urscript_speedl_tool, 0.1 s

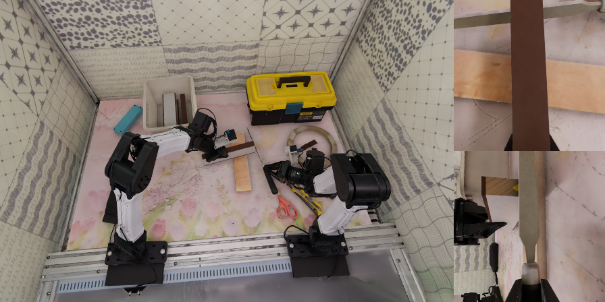R 161 863 446, -84 35 42, 39 92 2, 18. L -8 863 517, 63 76 15, 22 1 -98, 22. Camera 920, 0 85 52, 100 0 0

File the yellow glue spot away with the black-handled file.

speedl(in_tool([-0.036, -0.009, 0.032, 0.00, -0.01, -0.03]), a=5) # right
rq_move(255) # right
speedl(in_tool([0.006, -0.009, -0.018, 0.03, 0.01, -0.04]), a=5) # left
rq_move(255) # left
